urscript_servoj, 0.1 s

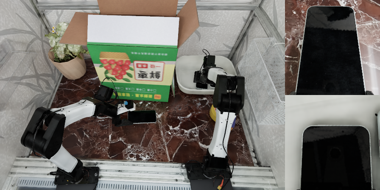R joints -8 130 92 -21 4 4, 536 -394 18, 50 -15 -85, -24 -97 3, 72. L joints -25 94 50 -19 45 54, 257 52 86, -2 -78 -63, -100 1 2, 71. Camera -143 -19 878, 56 1 -83, -3 -100 -3
servoj([-0.1416, 2.2637, 1.6025, -0.3664, 0.0738, 0.0637]) # right
rq_move(60) # right
servoj([-0.4391, 1.6353, 0.8664, -0.3387, 0.7861, 0.9390]) # left
rq_move(60) # left

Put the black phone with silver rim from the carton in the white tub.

servoj([-0.1475, 2.2734, 1.5899, -0.2804, 0.0457, 0.0567]) # right
rq_move(30) # right
servoj([-0.4358, 1.6288, 0.8598, -0.3322, 0.7986, 0.9407]) # left
rq_move(102) # left
